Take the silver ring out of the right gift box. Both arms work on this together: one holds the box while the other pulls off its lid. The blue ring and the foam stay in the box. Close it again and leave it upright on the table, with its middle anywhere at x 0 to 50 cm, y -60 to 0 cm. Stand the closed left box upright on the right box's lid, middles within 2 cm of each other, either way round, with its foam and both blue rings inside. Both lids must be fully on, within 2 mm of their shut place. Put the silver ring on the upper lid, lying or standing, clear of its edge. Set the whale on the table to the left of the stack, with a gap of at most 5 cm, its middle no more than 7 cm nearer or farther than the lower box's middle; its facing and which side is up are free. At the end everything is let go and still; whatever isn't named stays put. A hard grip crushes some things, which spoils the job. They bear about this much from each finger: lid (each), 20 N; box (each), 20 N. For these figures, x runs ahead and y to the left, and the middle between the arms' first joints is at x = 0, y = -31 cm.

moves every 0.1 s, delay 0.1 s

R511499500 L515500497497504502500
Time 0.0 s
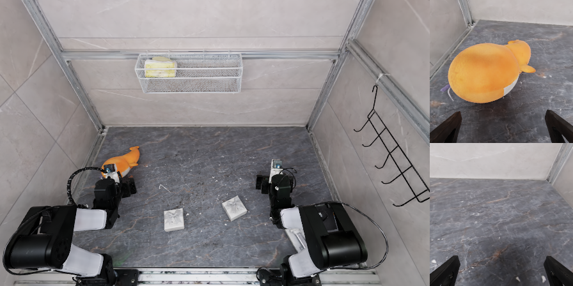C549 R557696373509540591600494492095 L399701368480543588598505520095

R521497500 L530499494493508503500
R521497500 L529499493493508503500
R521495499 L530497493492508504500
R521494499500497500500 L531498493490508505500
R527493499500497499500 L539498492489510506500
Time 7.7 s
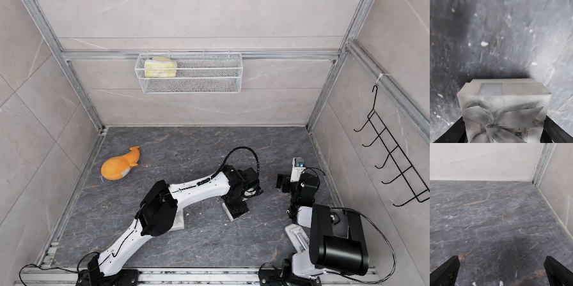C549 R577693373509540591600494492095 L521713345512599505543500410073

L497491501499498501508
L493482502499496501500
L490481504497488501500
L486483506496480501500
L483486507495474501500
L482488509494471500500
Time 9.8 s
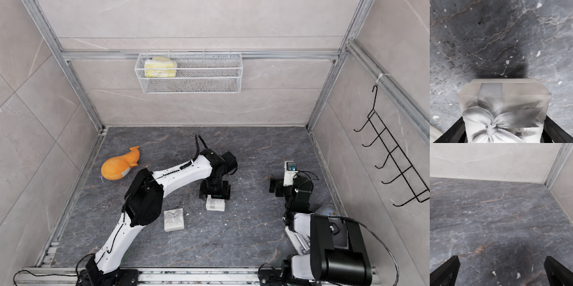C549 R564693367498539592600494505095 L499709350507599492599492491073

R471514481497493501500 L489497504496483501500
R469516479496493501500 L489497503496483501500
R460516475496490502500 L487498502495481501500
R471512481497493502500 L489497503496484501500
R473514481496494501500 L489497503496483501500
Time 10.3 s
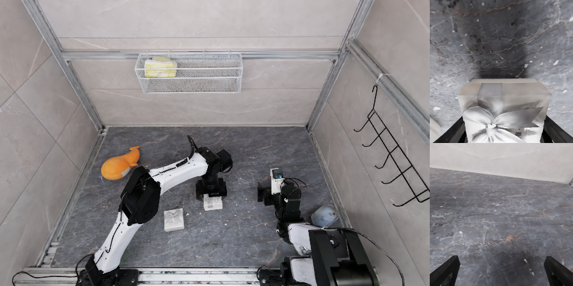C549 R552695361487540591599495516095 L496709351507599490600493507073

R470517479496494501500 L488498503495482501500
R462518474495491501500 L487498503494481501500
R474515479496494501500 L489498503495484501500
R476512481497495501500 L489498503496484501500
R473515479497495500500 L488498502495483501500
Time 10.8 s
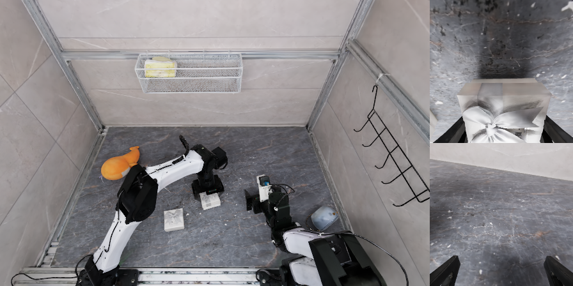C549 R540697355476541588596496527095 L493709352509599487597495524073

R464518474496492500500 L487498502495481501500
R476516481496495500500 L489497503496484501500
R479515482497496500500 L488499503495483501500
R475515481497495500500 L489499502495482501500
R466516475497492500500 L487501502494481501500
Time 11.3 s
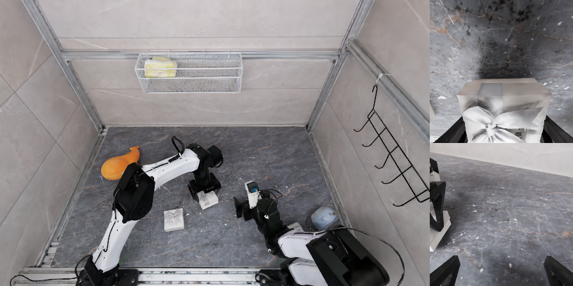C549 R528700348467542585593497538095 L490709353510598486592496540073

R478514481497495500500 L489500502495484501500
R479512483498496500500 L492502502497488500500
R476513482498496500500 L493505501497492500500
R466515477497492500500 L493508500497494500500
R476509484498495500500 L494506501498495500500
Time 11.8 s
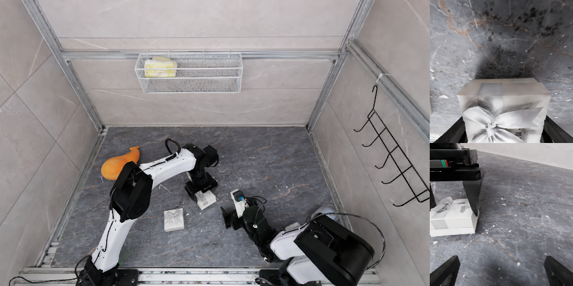C549 R513705339455545577586498551095 L487711353512598484586498551073

R478504490500497501500 L495504501498496501500
R478504492500497502500 L495502500498496501500
R477508489499496501500 L495502501498496501500
R481508490499496500500 L495502500498496501500
R485505492 L495502500498497501500
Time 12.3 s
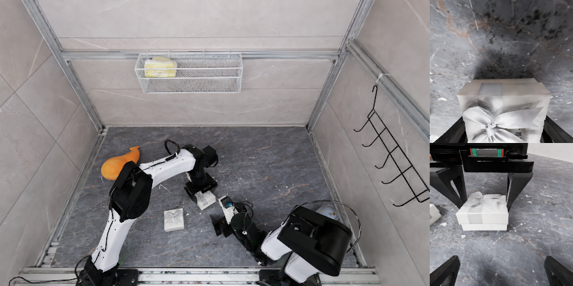C549 R505706335450545574583499556095 L487711353512598484585498552073

R488506497499499500500 L495502500498497501500
R491508499 L495502500
R493509501 L496502499
R493509500499499499500 L497502498
R493509500 L497502498
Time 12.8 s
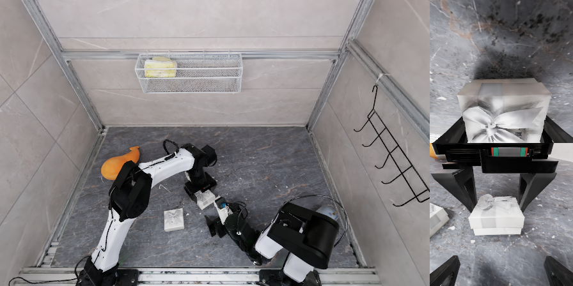C549 R500707335448544573582499558095 L487711354514598483584498555073

R493509500 L497502498
R494508499 L497502498
R496507497 L497502498
R498506496 L497502499
R499507495 L497502499
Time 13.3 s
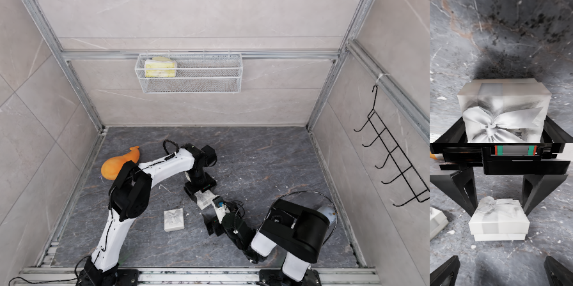C549 R498708337448544574582500558095 L487711353514598483584498555073

R499507495 L498502499
R499508495 L498502499
R500506496 L498502499
R501504498 L498502499
R501502499 L498502499
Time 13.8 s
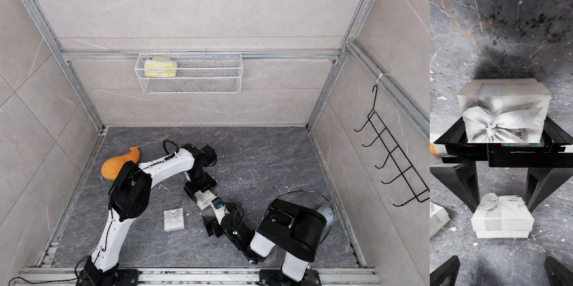C549 R497709336448545573581499559095 L487711353514598483584498555073

R501502499 L498502499
R501502499 L498502499
L498501499
L498501499
L499501500
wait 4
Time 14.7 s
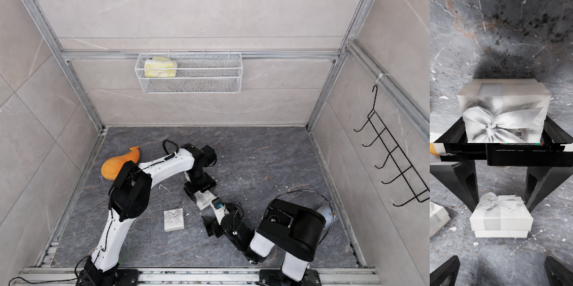C549 R497709336448545572581499559095 L486711353513598482584499555073

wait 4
R495503506502500502500
R490505512503500503500
R490504512503500504500
R486495516505500506500
R485489517506499507500
R486492517505499506500
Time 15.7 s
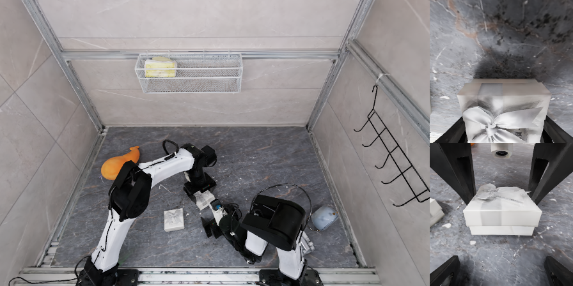C549 R495714338448544573581500558095 L486711353513598482584499555073

R488494514504499504500
R490495511503499503500
R491496511503499502500
R492497511502499502500
R492499512
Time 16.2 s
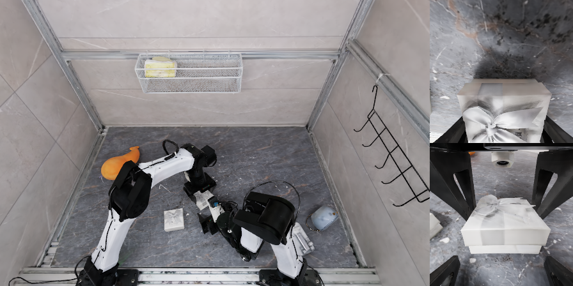C549 R492714341447541574581501558095 L486711353513598482584499555073

R493498511
R495498508502499500495
R497497506501499500495
R497497505501499500495
R497497505501498500495
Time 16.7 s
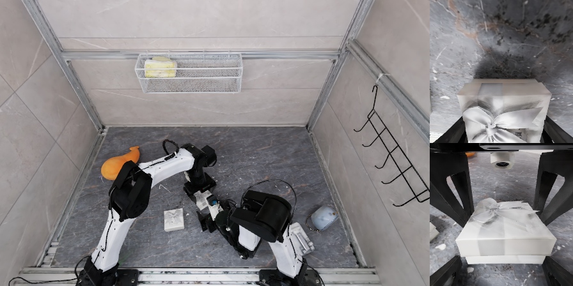C549 R491714342446540574581501558090 L486711353513598482584499555073

R497497505501499500495
R498498504501499500495
R499499501501499500495
R500500500500499500495
R500500500500500500495
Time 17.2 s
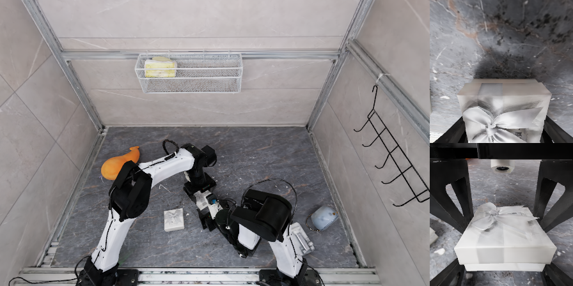C549 R491714343446539574581501559080 L486711353513598482584499555073

R500500500500500500495
R500500500500500500495
R500500500500500500495
R500500500500500500495
R500500500500500500495
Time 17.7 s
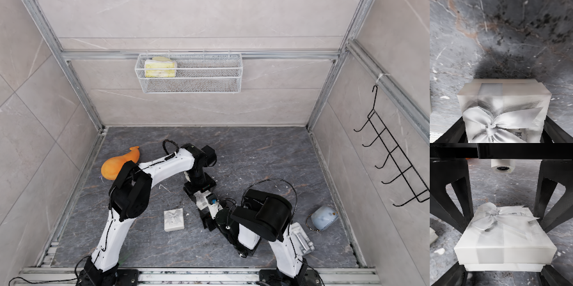C549 R491714343446539574581501559072 L486711353513598482584499555073

R500500500500500500495
R500500499500500500495
hold
hold
hold
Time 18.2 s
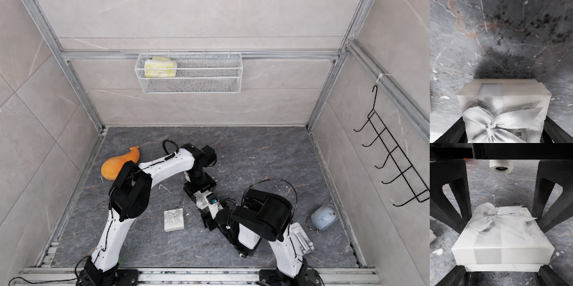C549 R491714344446539575581501558068 L486711353513598482584499555073

R500500500500500500508
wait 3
L500499501
L500498501
L499495502
L499493502
L498490503
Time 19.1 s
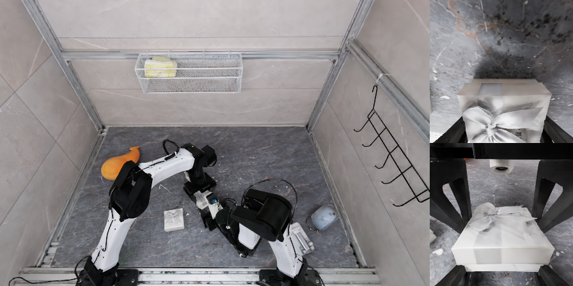C549 R491714344446539575581501558068 L486711353512598482584500555073

L498487504
L497483505
L496479506
L488473509503499500500
R501502499 L481469512504499500500
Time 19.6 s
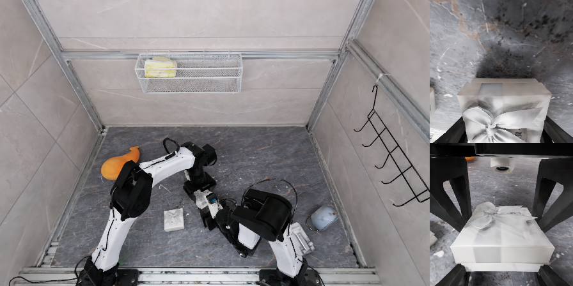C549 R490713344445538575581501559068 L485710354511597480584501554073

R502504498 L468473513508499502500
R502502500 L456475515511499504500
R505503499 L447477516514500506500
R509506499499503498500 L438479519516501509500
R513509499498504497500 L431483522517502512500
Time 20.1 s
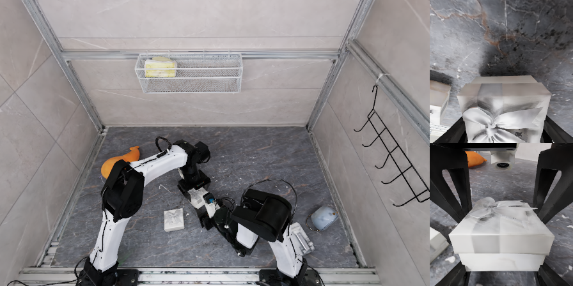C549 R486711343441535572578502563069 L480707354514597483582498557073

R517511500497506496500 L423487524518503516500
R520514501496507495500 L430488522516503517500
R523517501496508494500 L426501520516503522500
R526521501494509493500 L422512519516503525500
R527523501494509492500 L425513517515503526500
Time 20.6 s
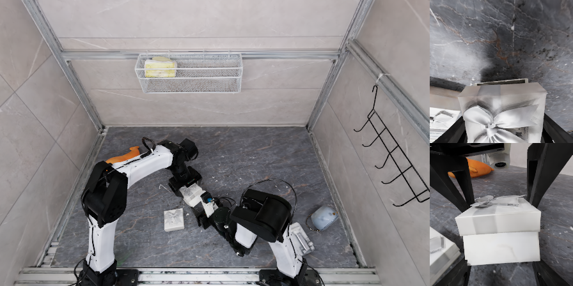C549 R484708343436531571575503566068 L473703357521598494581486558074

R527522503495510492500 L423519515513503529508
R513509506498507497500 L460515506509504517500
R504502503499503500500 L488512500508506509500
L500509500507505503500
L504508499506504502500
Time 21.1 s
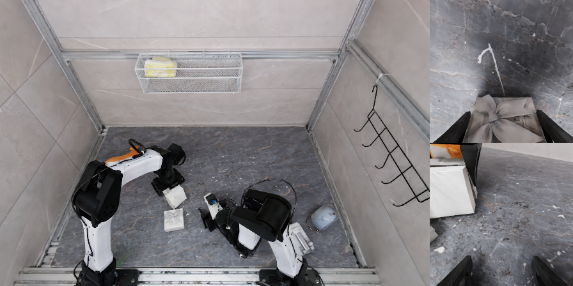C549 R491714343446539574581500559067 L451712362494600506582502558073

R498499500 L506508497505503500500
R498498500 L507506495503503499500
R498498500 L507508495502502498500
R497498500 L508510495501502498500
R497498499 L507513494500502498500
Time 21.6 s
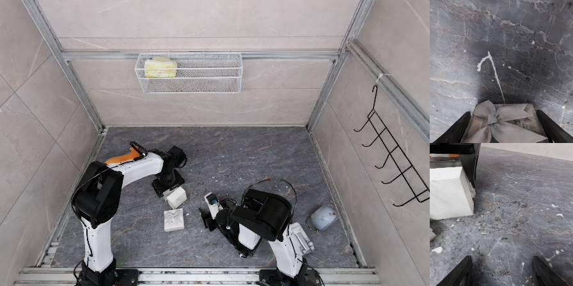C549 R491714344446540574581500558067 L450713363490599511582502557073

R497498499 L507515493499502498500
R498498500 L508512494499502497500
R498498500 L508506494499502497500
R498498500 L508504494499502497500
R499498500 L508504493499502497500
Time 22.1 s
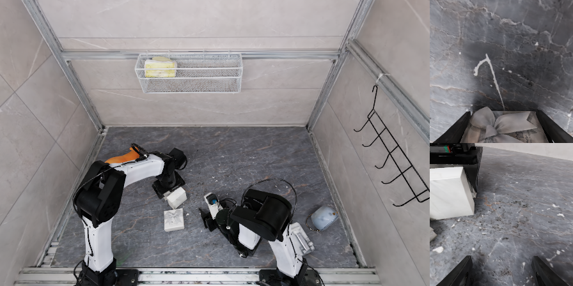C549 R491714343446540574581501559067 L450716363490599511582502557073

R499498501 L508504494499502497500
R499498500 L508504494499502497500
L508504493499502497500
L508504494499502497500
L508504494499502497500
L508504493499502497500
L508502494499502497515
L508499493499502497515
L508498493499502497509
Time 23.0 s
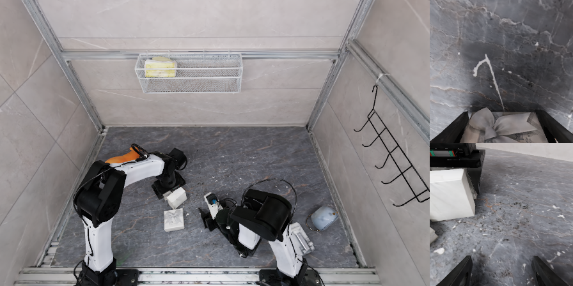C549 R491714343445539574581501559067 L450717363490599511582502557087

L508495494500502497500
L508486494500502497500
L508478494500502497500
L514465492498502496495
L521452491496502494495
L536453489492502489495
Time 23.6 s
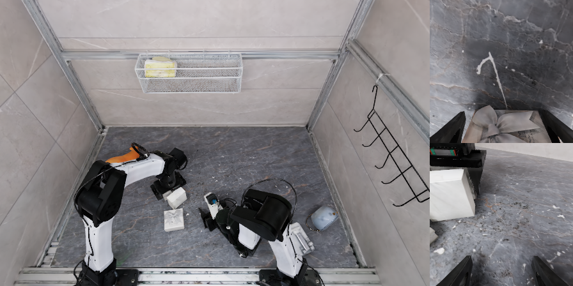C549 R491714343445539574581501559067 L450715362489599509582504557085

L546461483487501485495
L538476478486501488495
L539486473482501488495
L540488471481500487495
L538485477484500487495
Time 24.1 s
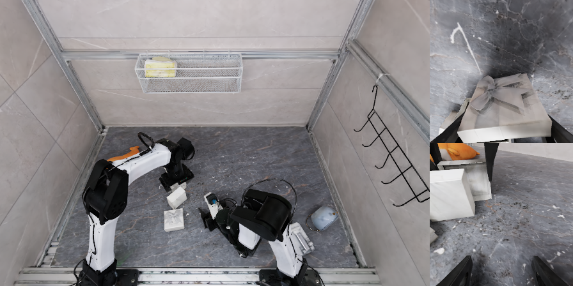C549 R491714343445539574581501559067 L463706362500600497583502555076

L538483478486500487495
L535483478487500488495
L533484479487500489495
L530484480488500489495
L525484481490499491495
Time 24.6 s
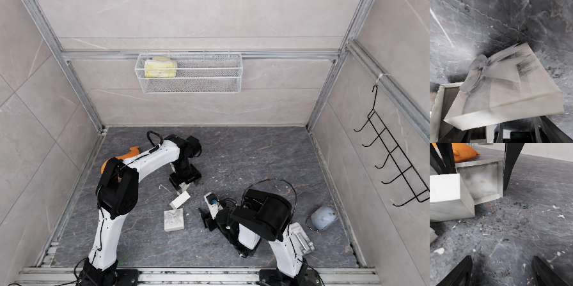C549 R491714343445539574581501559067 L472705360509598485584501555067

L522486482492499492495
L521487483493500493495
L521488484494500493495
L521489485494500493495
L520488485494500493495
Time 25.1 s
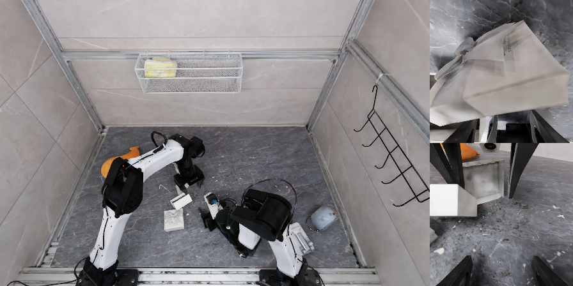C549 R491714343445539574581501559067 L476706358512597480583501555060

L519488486494500493495
L516487487495500493495
L514486488496500494495
L513486488497500495495
L512486489497500495495
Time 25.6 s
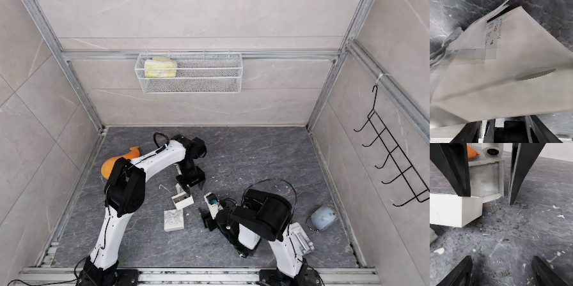C549 R491714343445539574581501559067 L478707357514596477583501555051

L512486489497500495495
L511487491498500495495
L507489494499499496495
L504490497500499497495
L502491499501499498495
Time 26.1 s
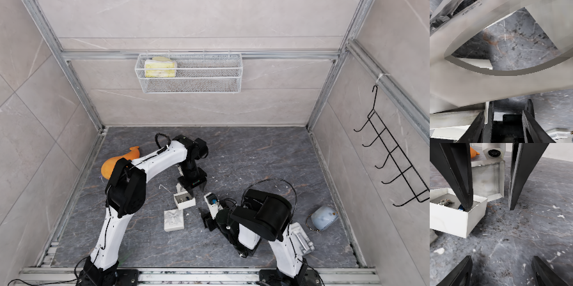C549 R491714343445539574581501559067 L481705355517595474583500555043

L501492499501500499495
L500494500501500499495
L499496501501500500495
L499498501501500500495
L499500501501500500495
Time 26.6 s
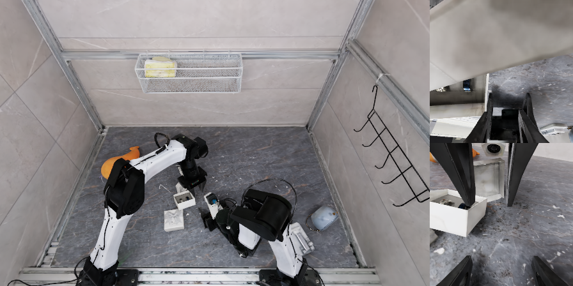C549 R491714343445539574581501559067 L481703354518595474583499556034

L499500502501500500495
L499501501501500501495
L499502501501500501495
L499502501500500501495
L499502501500500501495
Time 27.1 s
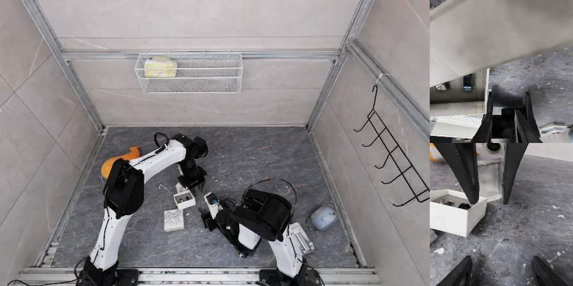C549 R491714343445539574581501559067 L481703354519595474583499556025

L499502501500501501495
L499502501500500500495
hold
hold
hold
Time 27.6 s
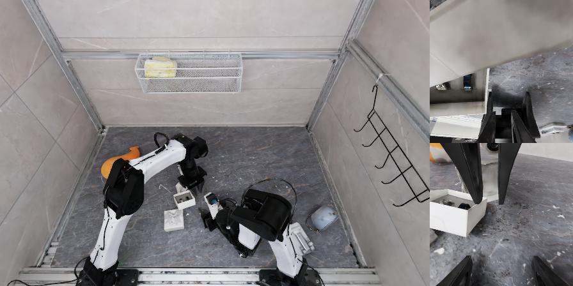C549 R491714343445539574581501559067 L481703354519595474583499556019

hold
L492502495502508498500
L485502489503515496500
L478502483505522494500
L477498483507526491500
L477499485508527490500
L477500488508528490500
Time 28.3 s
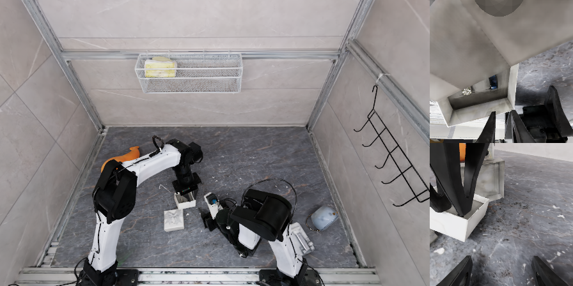C549 R491714343445539574581501559067 L475704348517595473592494539019

L477501487507524491500
L475503484505520493500
L472504481503513496500
L470504480502508498500
L470505479501505499500
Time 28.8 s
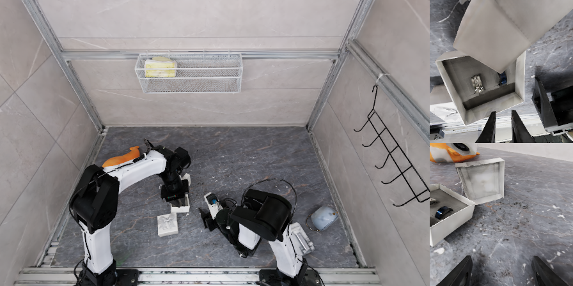C549 R491714343445539574581501559067 L465703341521595475597483516019

L472505480501503500500
L478505486
L487509490
L494512495
L496514494
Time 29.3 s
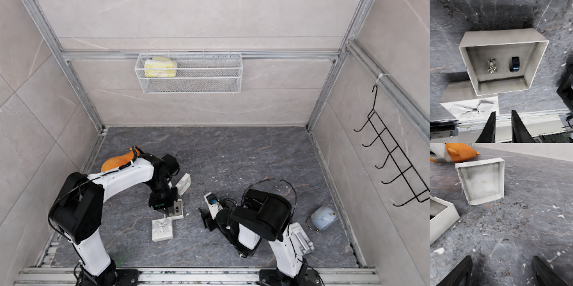C549 R491714343445539574581501559067 L456704334519595474598484514019

L497513496
L499508499
L501507501
L502507501
L502509499
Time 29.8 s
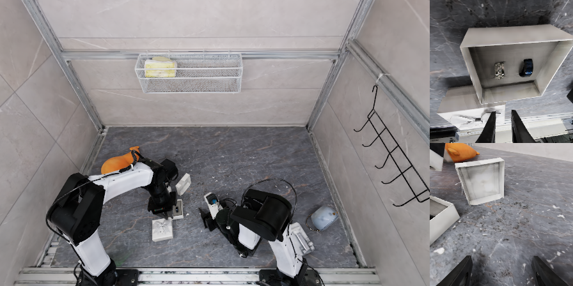C549 R491714343445539574581501559067 L455708332519595475598484514019

L501511498
L501510498
L501508498
L501508498
L501508498
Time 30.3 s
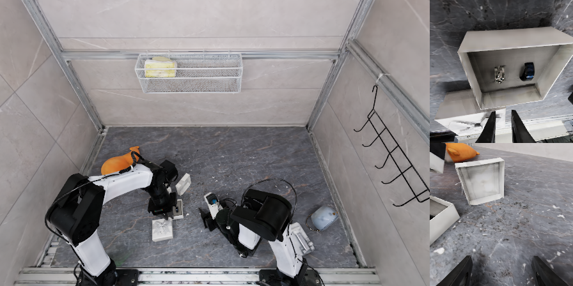C549 R491714343445539574581501559067 L455709332520595476598483513018

L501508498
L501508498
L501507499
L501507498
L501507498
L501507498499501500495
L501507498499501500495
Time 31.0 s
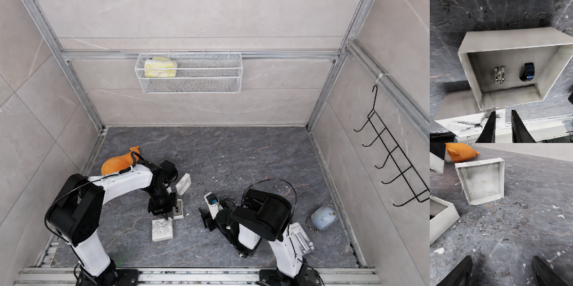C549 R491714343445539574581501559067 L455709332520595476598483513018

L502507499499501500494
L502507499499501500495
L502507499499500500495
L501507498499500500495
L501506498499501500495
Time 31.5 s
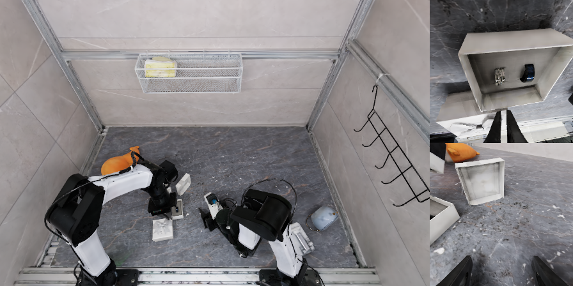C549 R491714343445539574581501559067 L455710332520595477598483513006

L501506498
L501505498
L501505498
L501505498
L501504498
L500503498
L500500499
L500498500
L499495501
L498492502
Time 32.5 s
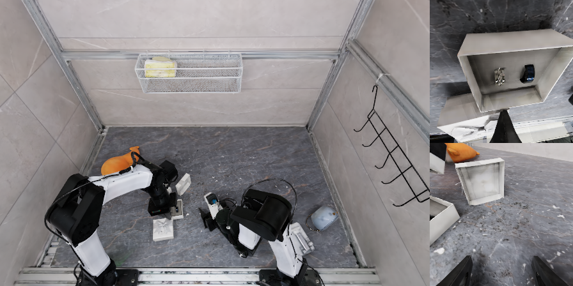C549 R491714343445539574581501559067 L455710332520595477598483513000

L497488503
L497484504
L497479504500498499500
L498475504502496498500
L499477503506491494500
